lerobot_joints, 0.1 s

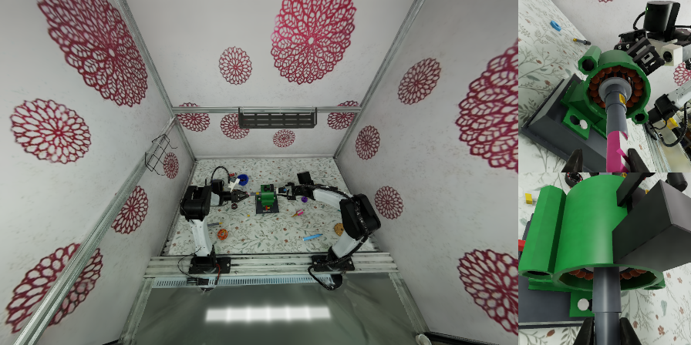R joints 18 99 57 -9 -41 -69, 354 -66 107, 26 78 -57, 90 3 44, 18. L joints -1 118 48 33 85 -11, 350 131 91, 4 -100 -4, -68 -6 73, 33. Camera -137 65 878, 65 -1 -76, -2 -100 0
{"right_j1.pos": 18.4, "right_j2.pos": 99.0, "right_j3.pos": 57.0, "right_j4.pos": -8.7, "right_j5.pos": -41.4, "right_j6.pos": -69.3, "right_grip.pos": 19, "left_j1.pos": -0.6, "left_j2.pos": 118.2, "left_j3.pos": 48.2, "left_j4.pos": 33.0, "left_j5.pos": 85.1, "left_j6.pos": -10.7, "left_grip.pos": 35}

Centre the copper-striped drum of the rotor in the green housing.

{"right_j1.pos": 17.6, "right_j2.pos": 99.7, "right_j3.pos": 59.1, "right_j4.pos": -12.6, "right_j5.pos": -42.3, "right_j6.pos": -70.7, "right_grip.pos": 0, "left_j1.pos": 0.8, "left_j2.pos": 107.1, "left_j3.pos": 50.1, "left_j4.pos": -9.7, "left_j5.pos": 70.9, "left_j6.pos": 23.5, "left_grip.pos": 35}
